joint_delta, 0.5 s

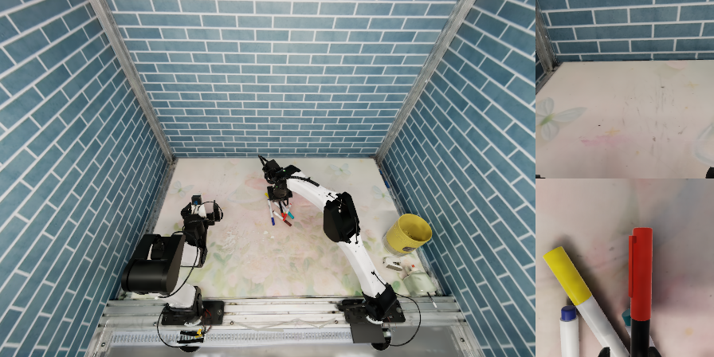R joints 37 143 129 -61 8 26, 450 3 39, 28 5 -96, 17 -99 0, 22. L joints -2 89 13 65 -9 2, 369 318 116, 97 12 -19, 12 -99 -5, 90. Camera -129 68 877, 64 -2 -77, -1 -100 1

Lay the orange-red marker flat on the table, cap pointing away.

R494508485520497495499
